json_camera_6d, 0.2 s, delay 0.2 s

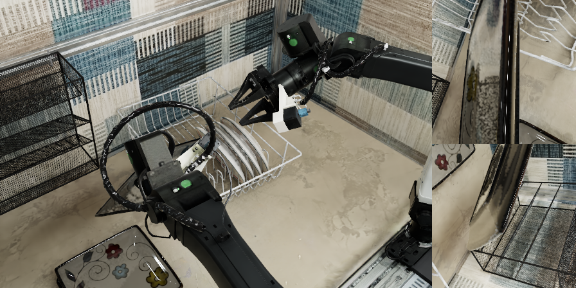R 50 -64 914, -84 54 7, -45 -61 -65, 47. L -85 71 843, -6 -6 100, 74 67 8, 7. Camera 910, 1 -75 -66
{"right": {"position": [0.050, -0.064, 0.914], "rotation": [0.310, 0.574, -0.758, -0.453, -0.612, -0.649], "gripper": 0.047}, "left": {"position": [-0.085, 0.071, 0.843], "rotation": [0.671, -0.741, 0.002, 0.738, 0.669, 0.084], "gripper": 0.007}}

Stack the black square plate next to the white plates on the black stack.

{"right": {"position": [0.039, -0.070, 0.909], "rotation": [0.316, 0.517, -0.795, -0.487, -0.631, -0.604], "gripper": 0.048}, "left": {"position": [-0.085, 0.052, 0.822], "rotation": [0.810, -0.582, -0.067, 0.583, 0.790, 0.188], "gripper": 0.000}}
